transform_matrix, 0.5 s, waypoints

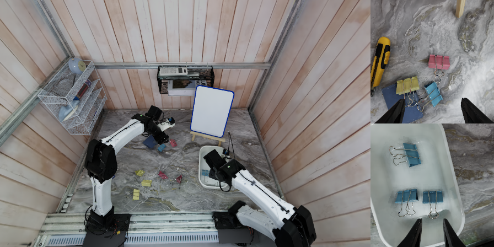R 193 -242 107, 37 -14 -92, -34 -94 1, 33. L 422 59 115, 25 -33 -91, -84 -54 -3, 72. Camera -115 -60 895, 63 -1 -78, -2 -100 0
right matrix: 0.866 -0.337 0.369 0.193 -0.307 -0.941 -0.141 -0.242 0.395 0.009 -0.919 0.107; gripper: 0.033
left matrix: 0.484 -0.839 0.247 0.422 -0.773 -0.543 -0.329 0.059 0.411 -0.032 -0.911 0.115; gripper: 0.072

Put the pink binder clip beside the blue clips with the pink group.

right matrix: 0.871 -0.331 0.364 0.193 -0.299 -0.944 -0.142 -0.243 0.390 0.015 -0.921 0.107
left matrix: 0.417 -0.893 0.169 0.441 -0.820 -0.449 -0.354 0.016 0.392 0.009 -0.920 0.093; gripper: 0.073
